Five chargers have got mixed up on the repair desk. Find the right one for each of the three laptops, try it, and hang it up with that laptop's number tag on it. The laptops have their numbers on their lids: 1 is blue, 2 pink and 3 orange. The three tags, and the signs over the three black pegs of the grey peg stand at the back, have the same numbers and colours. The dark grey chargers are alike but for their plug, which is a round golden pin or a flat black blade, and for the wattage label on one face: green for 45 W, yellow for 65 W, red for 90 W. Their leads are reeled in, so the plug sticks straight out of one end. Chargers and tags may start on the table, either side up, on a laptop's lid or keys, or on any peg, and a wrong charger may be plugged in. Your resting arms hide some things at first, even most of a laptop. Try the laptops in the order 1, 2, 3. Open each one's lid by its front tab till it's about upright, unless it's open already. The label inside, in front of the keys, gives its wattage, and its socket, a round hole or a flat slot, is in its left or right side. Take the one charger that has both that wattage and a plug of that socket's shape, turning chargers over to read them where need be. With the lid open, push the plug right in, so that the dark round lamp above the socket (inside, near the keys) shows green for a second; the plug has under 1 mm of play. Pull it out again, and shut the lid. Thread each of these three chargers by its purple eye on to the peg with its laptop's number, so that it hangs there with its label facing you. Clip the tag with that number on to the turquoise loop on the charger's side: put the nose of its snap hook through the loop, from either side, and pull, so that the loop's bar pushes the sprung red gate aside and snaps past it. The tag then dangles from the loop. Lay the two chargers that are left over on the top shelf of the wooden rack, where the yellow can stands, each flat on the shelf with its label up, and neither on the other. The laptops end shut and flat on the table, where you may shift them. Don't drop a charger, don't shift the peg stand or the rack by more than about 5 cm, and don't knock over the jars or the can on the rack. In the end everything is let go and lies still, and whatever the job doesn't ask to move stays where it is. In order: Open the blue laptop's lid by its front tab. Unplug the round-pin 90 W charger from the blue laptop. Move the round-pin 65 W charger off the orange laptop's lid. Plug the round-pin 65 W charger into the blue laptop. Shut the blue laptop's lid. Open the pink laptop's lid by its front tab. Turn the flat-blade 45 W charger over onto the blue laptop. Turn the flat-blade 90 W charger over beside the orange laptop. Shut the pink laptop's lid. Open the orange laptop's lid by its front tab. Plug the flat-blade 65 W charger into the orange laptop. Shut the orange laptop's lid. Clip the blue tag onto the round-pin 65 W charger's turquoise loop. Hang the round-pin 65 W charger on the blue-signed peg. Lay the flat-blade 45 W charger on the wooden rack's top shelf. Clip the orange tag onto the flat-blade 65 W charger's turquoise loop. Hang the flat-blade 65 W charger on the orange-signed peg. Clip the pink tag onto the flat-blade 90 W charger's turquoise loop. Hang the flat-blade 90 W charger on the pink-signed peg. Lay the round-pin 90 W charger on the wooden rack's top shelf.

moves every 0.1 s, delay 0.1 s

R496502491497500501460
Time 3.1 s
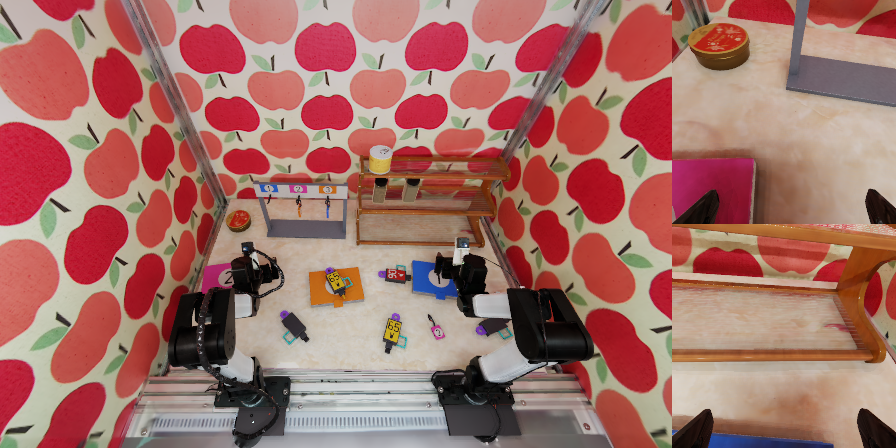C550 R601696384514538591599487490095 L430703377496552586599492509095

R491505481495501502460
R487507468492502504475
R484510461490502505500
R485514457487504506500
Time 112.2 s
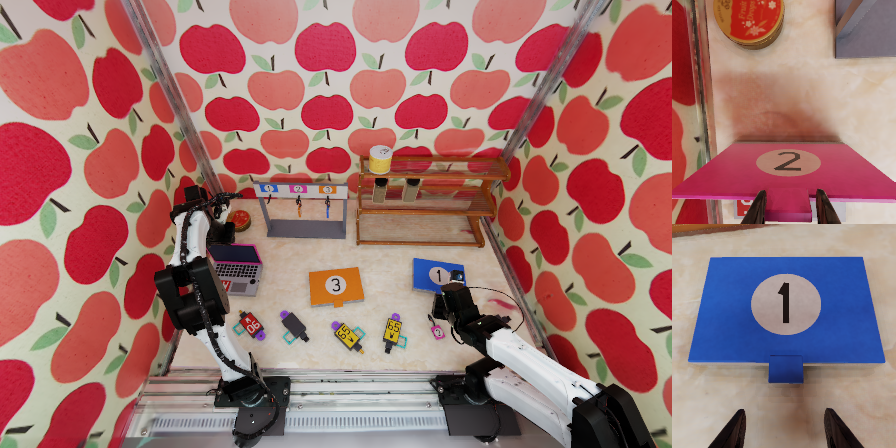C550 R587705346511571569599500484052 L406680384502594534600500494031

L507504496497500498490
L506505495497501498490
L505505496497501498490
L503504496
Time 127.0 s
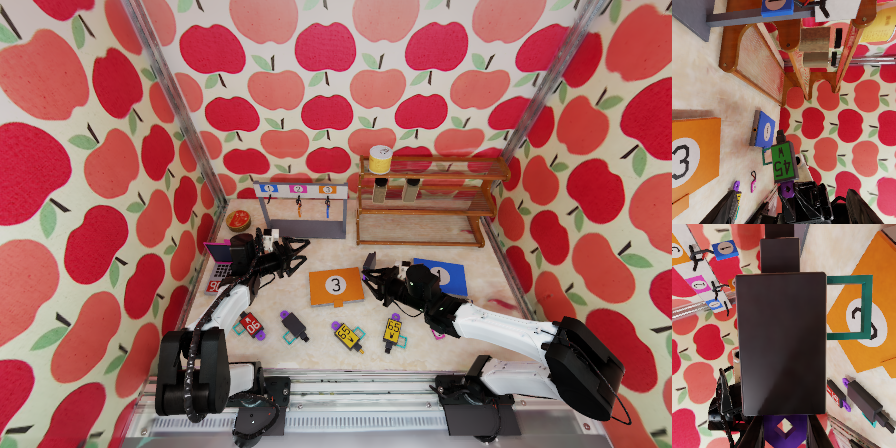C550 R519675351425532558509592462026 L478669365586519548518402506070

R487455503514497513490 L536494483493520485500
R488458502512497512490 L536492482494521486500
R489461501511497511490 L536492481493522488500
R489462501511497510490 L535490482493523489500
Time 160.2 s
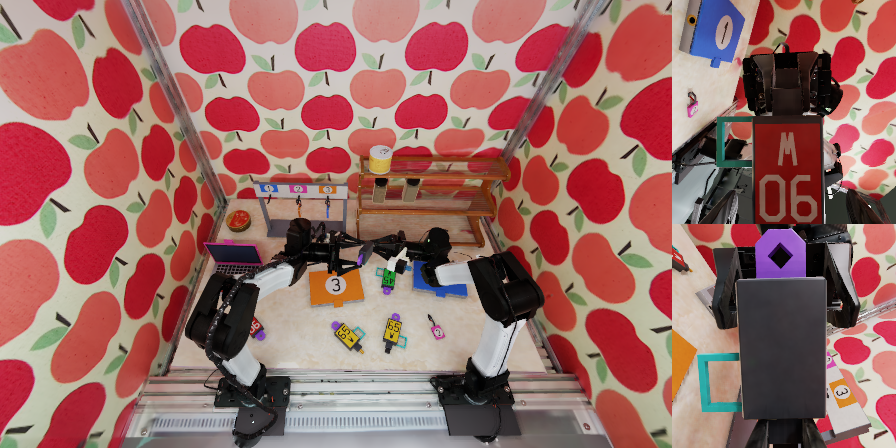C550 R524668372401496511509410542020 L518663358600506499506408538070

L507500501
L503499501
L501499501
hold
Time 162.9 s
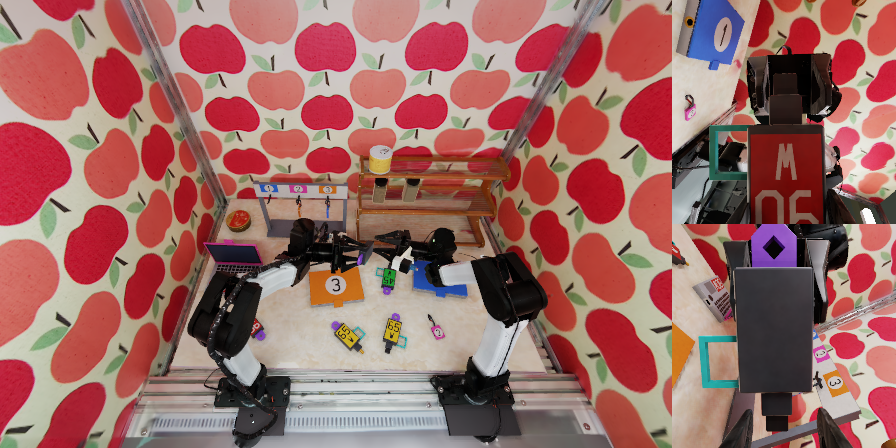C550 R529667373401495514510409541043 L520664358600507500506408538044

R510503492498497500500
R511504492498497500500
R512504493498498500500
R510503493498497500500
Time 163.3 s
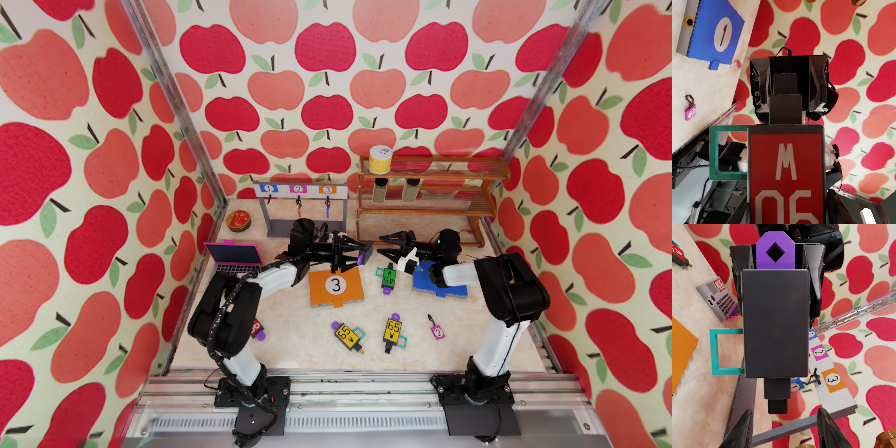C550 R532667372401495513510409541043 L520664358600507500506408538044

R510503493498497500500
R509503494498498500500
R506504494498498499500
R503504494498498499500
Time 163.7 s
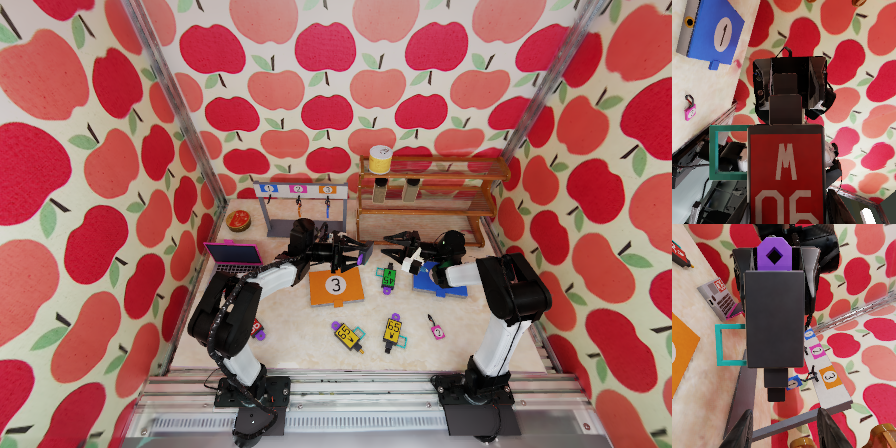C550 R535667372401494513511409541043 L520664358600507500506408538044

R502504495498498499500
R502505496497498499500
R502507496497498499500
R502507497497498499500
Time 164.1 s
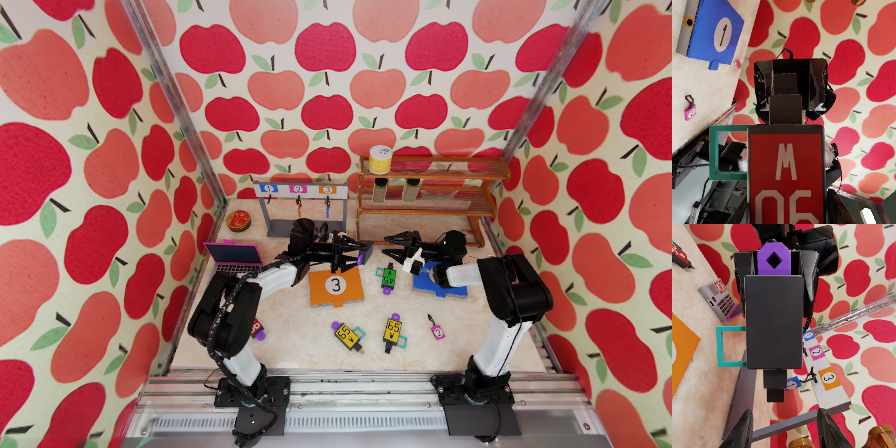C550 R535667371401494512510409540043 L520663358600507500506408538044

R501506497497499499500
R500505498
R500504499
hold
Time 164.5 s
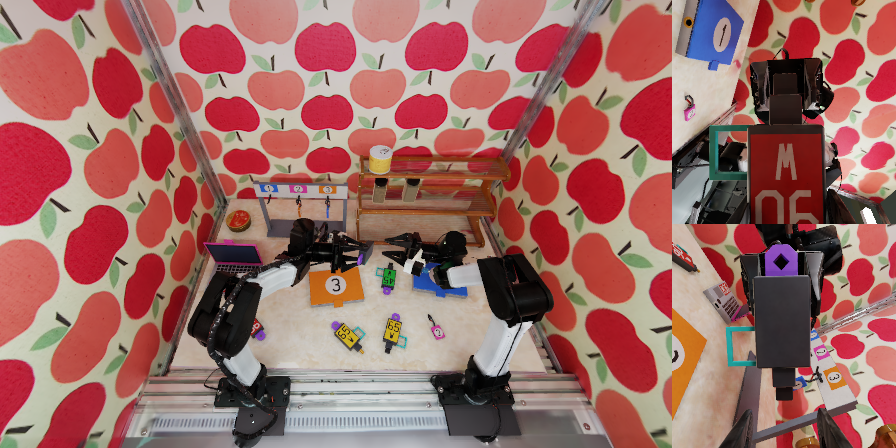C550 R535668370401495511509410543043 L520663358600507500506408538044

hold
hold
hold
L496503501499498503490
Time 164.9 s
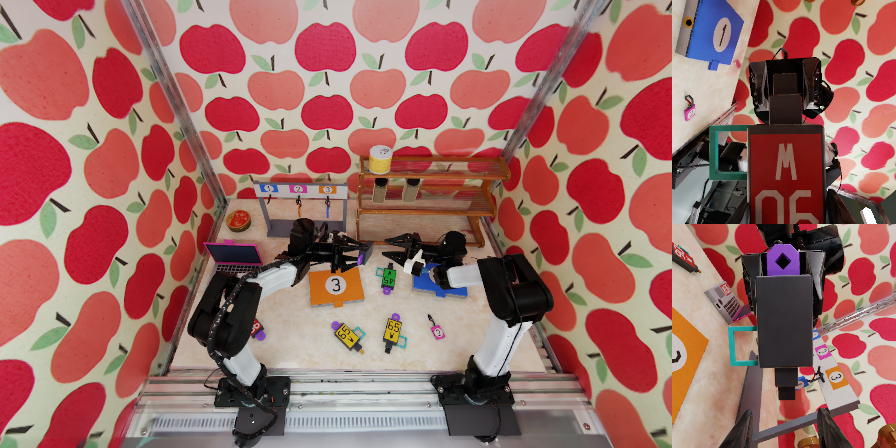C550 R535668370401496511509410543043 L520663358600507500506408538044

L491506503498495506490
L484512505496491512490
L479517507494487517490
L474522510493484521490
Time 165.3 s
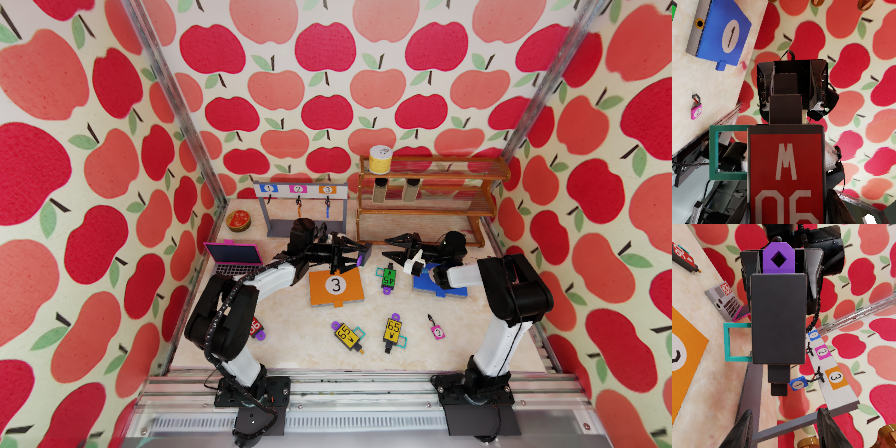C550 R535668370401496511509410543043 L519664358599512502510409540044

L471529510491482524490
L469535508489482525490
L468537507489482526490
L468536505489483527490
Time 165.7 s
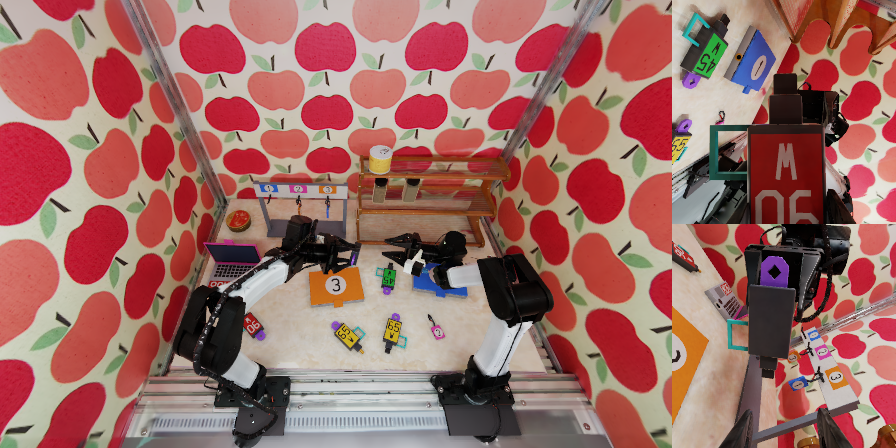C550 R535668370401496511509410543043 L512668360594530515520414547044

L468534504489483527490
L467532503490483526490
L466532502490483526490
L465532502490483527490
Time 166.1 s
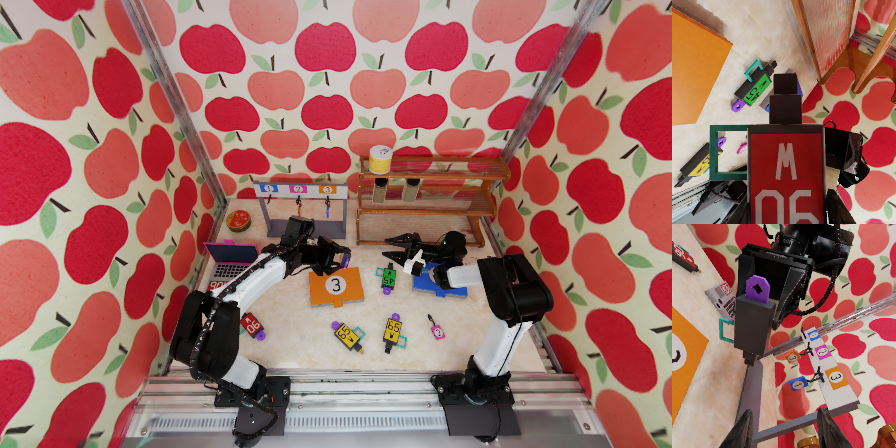C550 R535668370401496511509410543043 L505675362582551525530424558044

L465531502489483527490
L465531502489483527490
L465533500488483527490
L464537498487482527490
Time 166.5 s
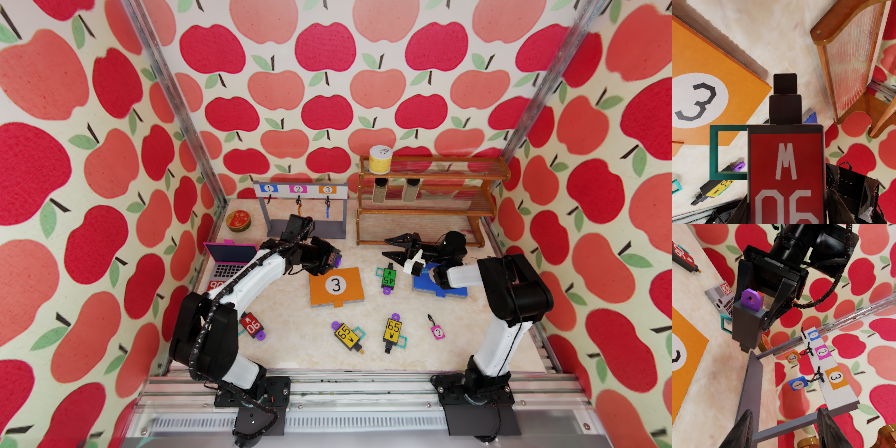C550 R535668370401496511509410543043 L497680365562570534536436567044

L463540498486481528490
L462540497485481528490
L461538497486481528490
L460536496486481528490
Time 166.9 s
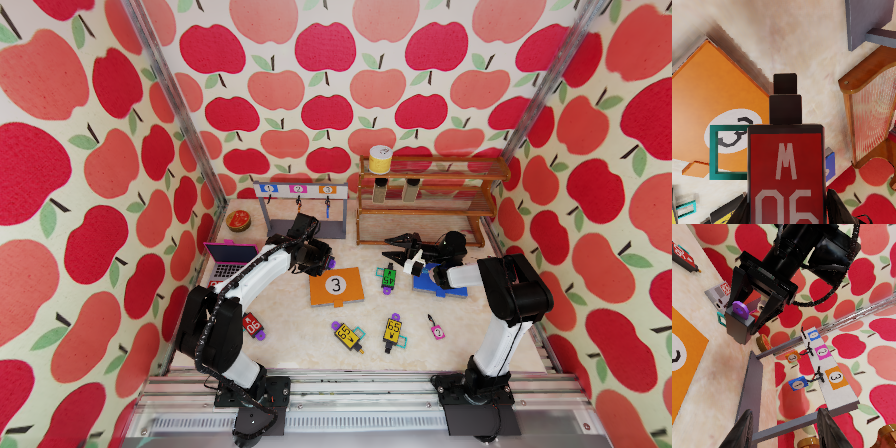C550 R535668370401496511509410543043 L491686366544583535537448577044

L459535495486481528490
L458534494486481529490
L457534493486481529490
L456533491486481530490
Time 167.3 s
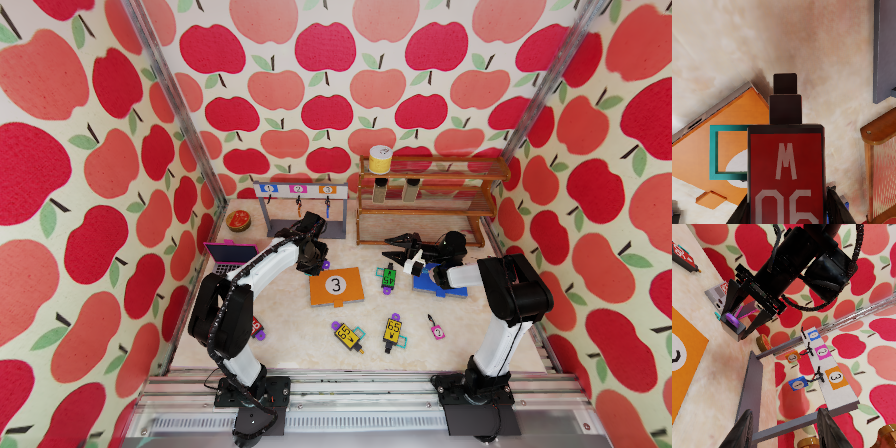C550 R535668370401496511509410543043 L484692368521592533534462586044

L455532490486481530490
L454530488486481531490
L454529487486481531490
L452527486485481532490
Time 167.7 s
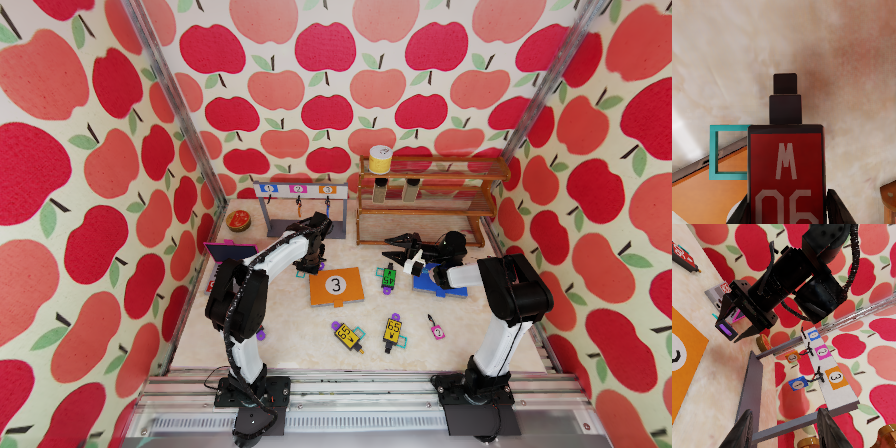C550 R535668370401496511509410543043 L477700371494596526524476594044

L450526485485481532490
L450525483485482532490
L450523480485484531490
L453521477486488526490
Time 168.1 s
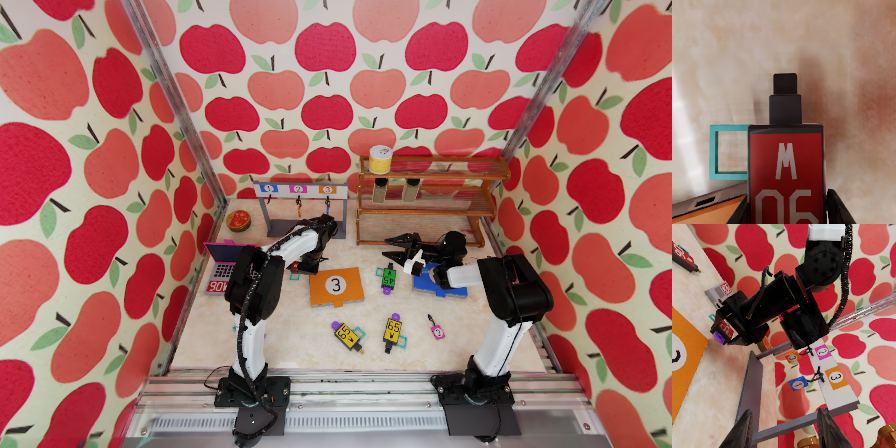C550 R535668370401496511509410543043 L471707373475595517513486598044

L456519475488492521490
L461512476489495517490
L463512474490497515490
L465512474490498514490
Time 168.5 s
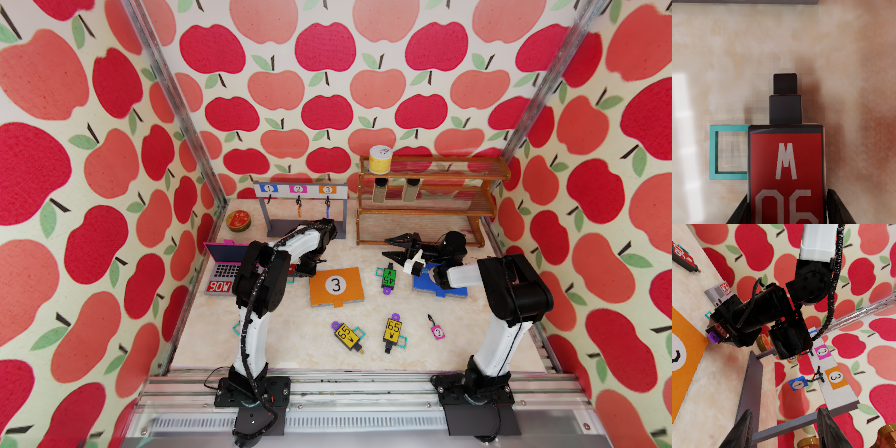C550 R535668370401496511509410543043 L466711372466593512507490599044

L466512473490498513490
L467507476491498512490
L468505478492499512490
L467504477491499512490
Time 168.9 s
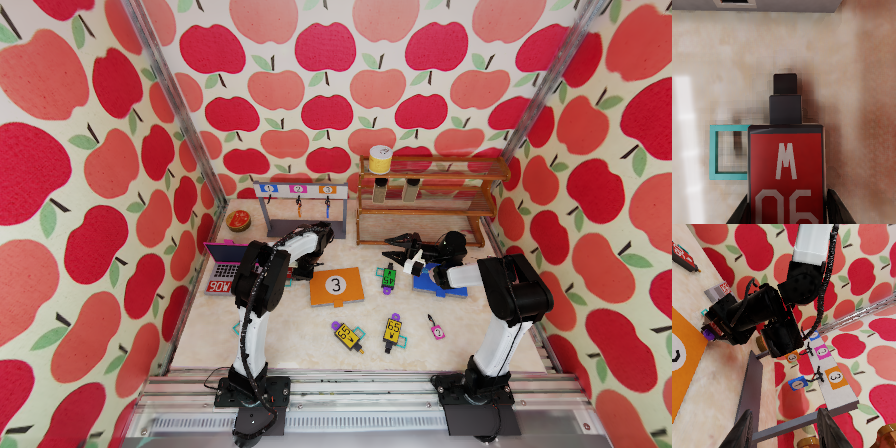C550 R535668370401496511509410543043 L464714371464593511506491599044

L467505475491500512490
L467505474490500512490
L471502476491500512490
L475499479491500511490
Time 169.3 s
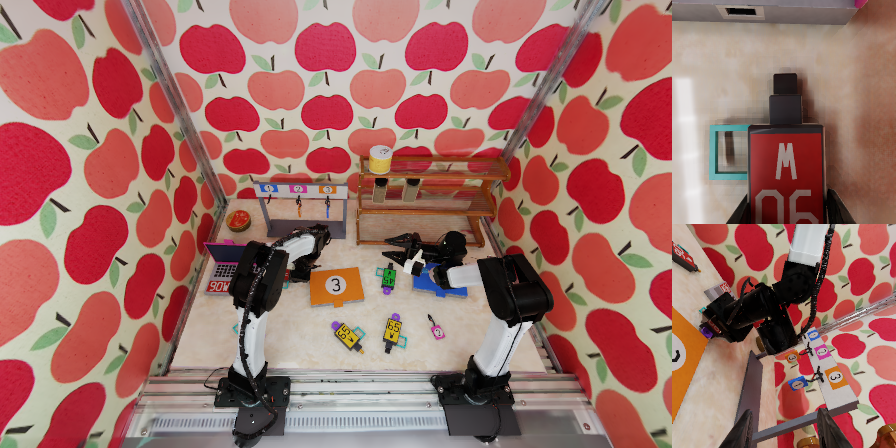C550 R535668370401496511509410543043 L461715369463592510505491599044

L475499479491500510490
L476499479491500510490
L476498479491500510490
L477499478491500510490
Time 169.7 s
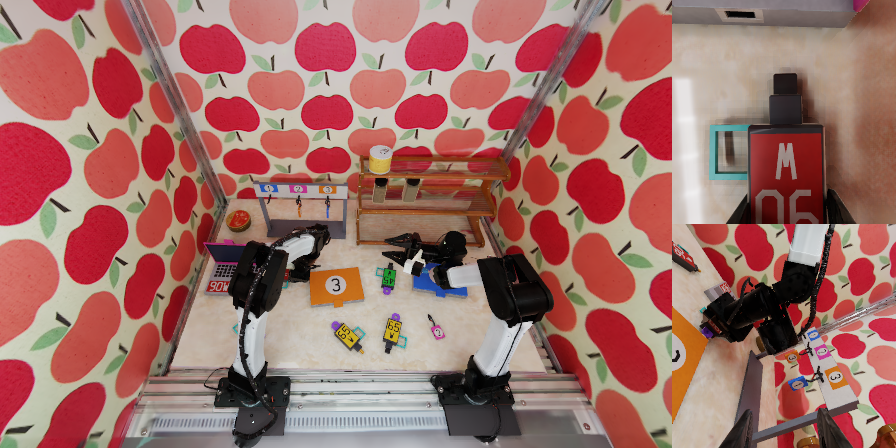C550 R535668370401496511509410543043 L461716369463592510505491599044

L479498479491500509490
L484497482492501508490
L490496486494501505490
L494496491496501504490
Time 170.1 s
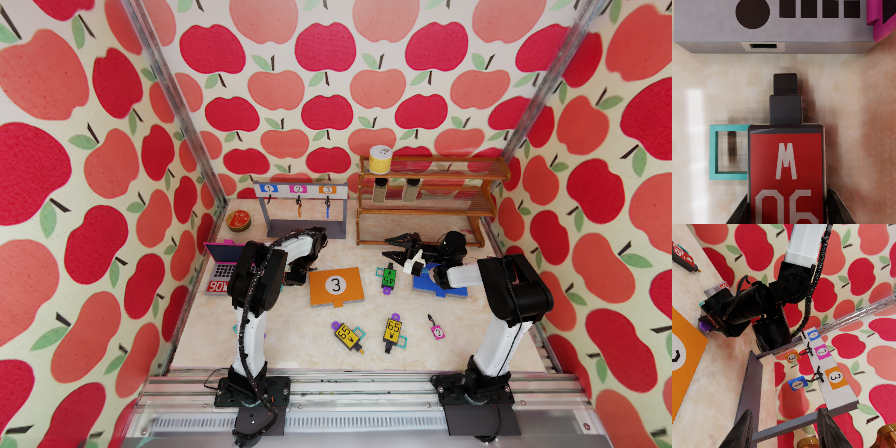C550 R535668370401496511509410543043 L456716366457590506505496600044

L497497494498500502490
L499498497
hold
hold
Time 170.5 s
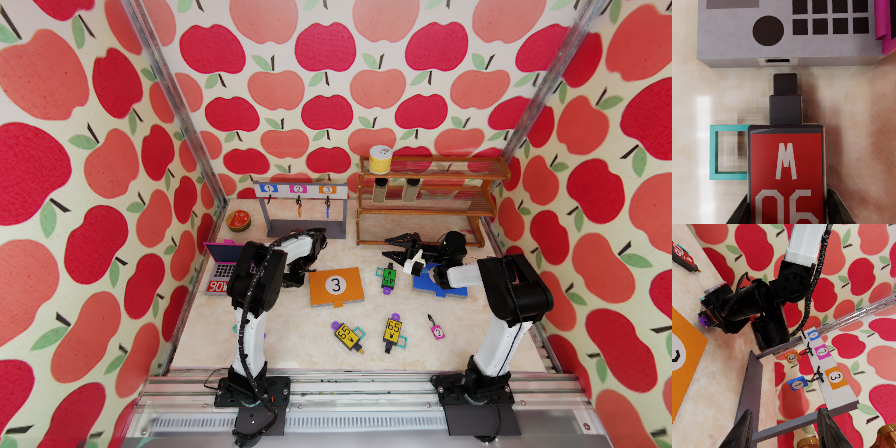C550 R535668370401496511509410543043 L455715364455589503506499600044

hold
L502501500
L501501500
L502501501
hold
L502501501
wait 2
L500501501
L499502500
L498503499
L497504498500501499490
L497504499
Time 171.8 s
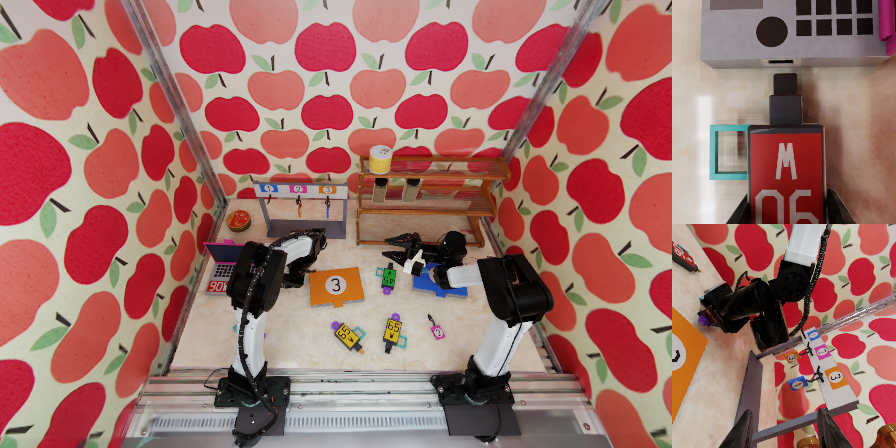C550 R535668370401496511509410543043 L454715363454589503506500600044

L496503500
L497502502
L496502502
L497501503
